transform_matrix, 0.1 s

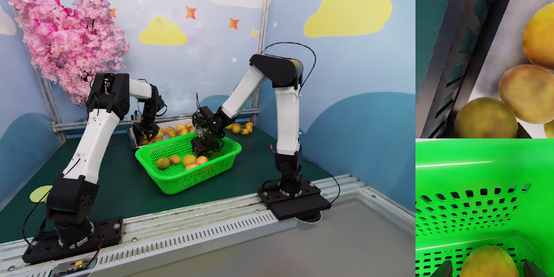R 339 -93 35, 63 15 -77, 24 -97 0, 63. L 461 156 58, 17 30 -94, 55 -82 -16, 50. Camera -402 90 432, 88 -26 -40, -28 -96 0
right matrix: 0.742 0.239 0.626 0.339 0.186 -0.971 0.151 -0.093 0.644 0.004 -0.765 0.035; gripper: 0.063
left matrix: 0.816 0.552 0.174 0.461 0.490 -0.819 0.299 0.156 0.307 -0.159 -0.938 0.058; gripper: 0.050

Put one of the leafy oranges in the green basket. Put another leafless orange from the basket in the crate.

right matrix: 0.755 0.248 0.607 0.332 0.204 -0.969 0.143 -0.096 0.624 0.016 -0.782 0.044; gripper: 0.064
left matrix: 0.833 0.532 0.153 0.455 0.469 -0.826 0.313 0.155 0.292 -0.189 -0.938 0.038; gripper: 0.046
